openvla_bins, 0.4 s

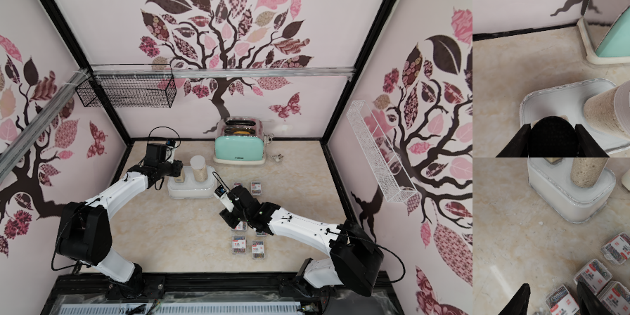R -39 204 821, -53 12 84, 63 -60 49, 50. L -265 34 925, 14 -9 99, 98 15 -13, 43. Camera 899, -1 -64 -77

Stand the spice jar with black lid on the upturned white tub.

128 128 128 128 128 128 138 128 136 135 125 128 128 85
